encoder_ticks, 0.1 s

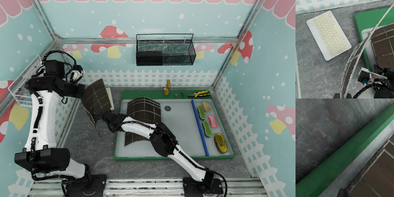R joints 62 148 128 -44 33 -13, 366 165 47, 65 4 -76, 70 -43 58, 0. L joints 9 86 107 -74 14 18, 353 326 343, 60 -14 -79, -21 -98 1, 5. Camera -126 -7 878, 64 0 -77, 2 -100 2
2749,3736,3509,1547,2423,1899,0,2156,3031,3263,1200,2208,2253,5

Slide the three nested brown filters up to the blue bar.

2751,3759,3515,1534,2449,1909,0,2156,3031,3263,1200,2208,2253,0
